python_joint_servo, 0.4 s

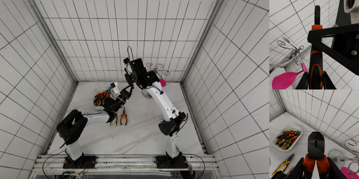R joints 34 116 141 -61 6 -5, 447 -23 378, 73 37 -58, 53 -84 13, 42. L joints -41 106 57 72 0 -56, 395 -35 331, 70 -60 39, -61 -20 77, 24. Camera -116 -55 899, 65 0 -76, 0 -100 0
right.servo_j([0.586, 2.029, 2.460, -1.062, 0.097, -0.085])
right.gripper.move(0.042)
left.servo_j([-0.715, 1.844, 0.994, 1.250, -0.005, -0.979])
left.gripper.move(0.024)

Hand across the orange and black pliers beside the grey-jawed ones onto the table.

right.servo_j([0.587, 2.026, 2.463, -1.063, 0.099, -0.085])
right.gripper.move(0.000)
left.servo_j([-0.715, 1.844, 0.994, 1.250, -0.003, -0.980])
left.gripper.move(0.039)
